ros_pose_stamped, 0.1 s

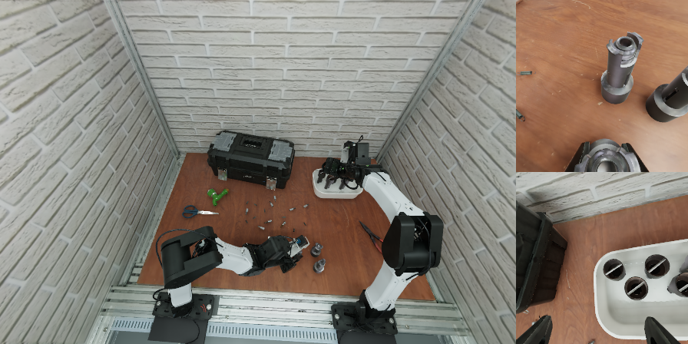R 508 -242 195, 68 19 -71, -5 -95 -31, 80. L 191 -94 48, 35 -73 -59, -90 -43 0, 24. Camera -93 37 870, 64 5 -77, 6 -100 -1
right_pose: {position: {x: 0.5081, y: -0.2422, z: 0.1951}, orientation: {x: -0.921, y: 0.079, z: -0.356, w: 0.136}}
right_gripper: {position: 0.0796}
left_pose: {position: {x: 0.1912, y: -0.0938, z: 0.0482}, orientation: {x: 0.755, y: -0.473, z: 0.384, w: 0.243}}
left_gripper: {position: 0.0238}

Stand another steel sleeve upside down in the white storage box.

right_pose: {position: {x: 0.4735, y: -0.1981, z: 0.2027}, orientation: {x: -0.896, y: 0.149, z: -0.319, w: 0.271}}
right_gripper: {position: 0.0802}
left_pose: {position: {x: 0.1981, y: -0.0922, z: 0.0808}, orientation: {x: 0.777, y: -0.435, z: 0.372, w: 0.261}}
left_gripper: {position: 0.0000}
